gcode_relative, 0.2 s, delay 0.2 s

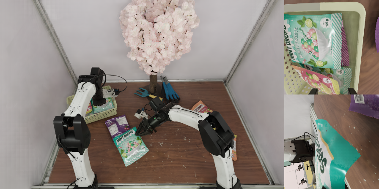R 259 94 114, -43 80 -43, 19 -39 -90, 14. L 444 311 163, 28 12 -95, -90 -31 -30, 34. Camera -112 52 882, 64 2 -76, 0 -100 -2

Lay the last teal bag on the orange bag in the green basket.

T1 G91 G1 X-0.2 Y0.2 Z0.8 A0.0 B0.0 C0.0 S0.0
T2 G91 G1 X0.2 Y-0.5 Z1.5 A-0.2 B-0.3 C0.1 S33.7
